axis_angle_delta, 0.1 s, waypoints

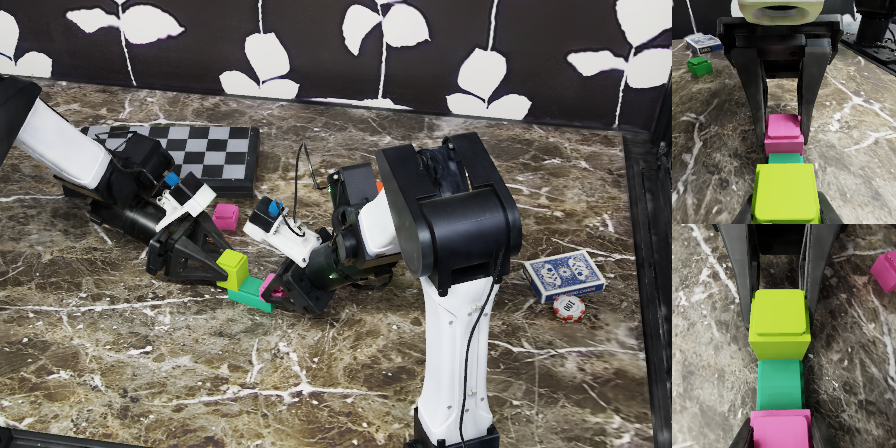R 286 -53 34, 17 74 -66, 97 -24 -2, 31. L 305 20 44, -26 -93 -25, -96 27 2, 31. Camera -565 -276 937, 73 12 -67, 16 -99 0

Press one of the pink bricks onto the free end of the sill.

right position: -0.1 0.0 -0.1; rotation: -0.85 0.45 -0.27 0.4; gripper: 4.4
left position: -0.1 0.0 0.0; rotation: 0.22 -0.95 0.23 0.7; gripper: 0.0
